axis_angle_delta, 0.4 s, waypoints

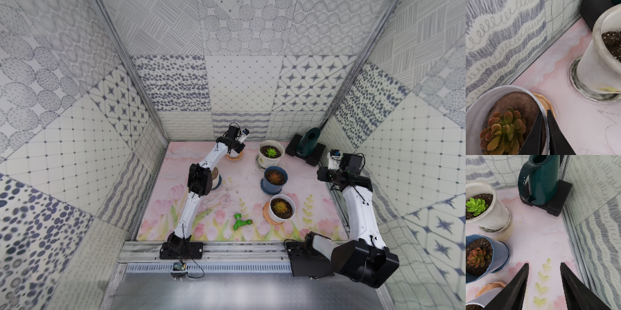R 306 -397 233, 64 -12 -76, -18 -98 1, 45. L 584 1 127, 54 -44 -72, -72 -69 -12, 9. Camera -98 55 887, 62 0 -78, 0 -100 0

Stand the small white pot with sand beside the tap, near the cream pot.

right position: 0.0 0.0 0.0; rotation: 0.80 0.34 0.50 0.1; gripper: 4.6
left position: 0.8 -0.2 2.8; rotation: -0.30 -0.95 0.02 4.7; gripper: 0.0
